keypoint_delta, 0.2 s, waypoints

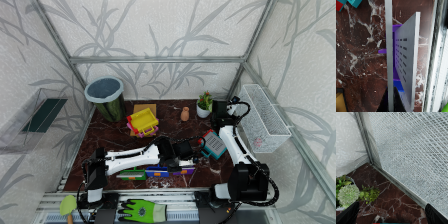R 356 622 507, 68 42 60, 66 -1 -75, 91. L 45 748 264, 21 96 17, 3 17 -99, 4. Camera 893, 0 77 64, 100 0 0

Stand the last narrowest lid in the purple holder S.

R500500500497500503503500497 L498515496501498516500498506
